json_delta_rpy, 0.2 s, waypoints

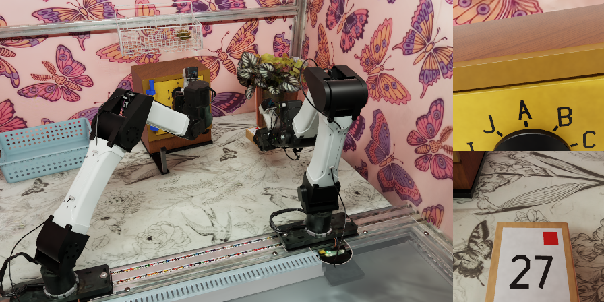R 366 -301 96, 88 15 -45, 17 -99 1, 48. L 502 -73 215, 99 12 1, 12 -98 -14, 22. Camera -685 148 715, 82 -26 -51, -30 -95 0

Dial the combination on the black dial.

{"right": {"position": {"x": 0.1, "y": -0.1, "z": 0.2}, "rotation": {"roll": 0.0, "pitch": -0.1, "yaw": 0.0}, "grip": 0.04}, "left": {"position": {"x": 0.0, "y": 0.1, "z": -2.9}, "rotation": {"roll": -27.0, "pitch": -2.9, "yaw": 0.4}, "grip": 0.00}}
